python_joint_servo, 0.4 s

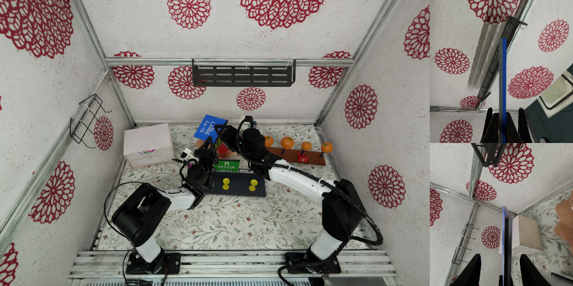R joints 39 101 76 16 -1 67, 426 50 307, 75 65 -12, 18 -38 -91, 44. L joints -38 97 39 74 -27 -102, 398 90 278, 95 -16 25, -17 38 91, 6. Camera -115 75 894, 63 -1 -78, 0 -100 0
right.servo_j([0.673, 1.762, 1.328, 0.275, -0.023, 1.168])
right.gripper.move(0.044)
left.servo_j([-0.666, 1.685, 0.682, 1.285, -0.471, -1.785])
left.gripper.move(0.006)

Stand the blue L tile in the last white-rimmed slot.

right.servo_j([0.671, 1.763, 1.331, 0.241, -0.023, 1.159])
left.gripper.move(0.000)
